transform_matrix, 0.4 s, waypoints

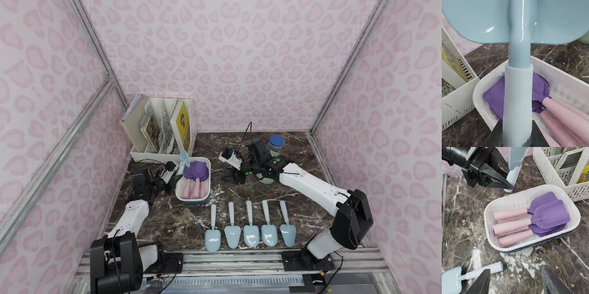R 290 32 224, 15 80 -58, 96 -26 -12, 47. L 329 242 154, 70 -60 -40, -69 -72 -12, 24. Camera -119 60 894, 64 -2 -77, -2 -100 1
right matrix: 0.248 0.957 0.150 0.290 0.537 -0.264 0.801 0.032 0.807 -0.118 -0.579 0.224; gripper: 0.047
left matrix: 0.215 -0.686 0.695 0.329 -0.353 -0.718 -0.600 0.242 0.911 -0.117 -0.397 0.154; gripper: 0.024

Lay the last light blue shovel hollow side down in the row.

right matrix: 0.026 1.000 -0.005 0.282 0.409 -0.006 0.912 0.032 0.912 -0.026 -0.409 0.254
left matrix: 0.006 -0.779 0.627 0.320 -0.171 -0.619 -0.767 0.175 0.985 -0.102 -0.137 0.181; gripper: 0.001
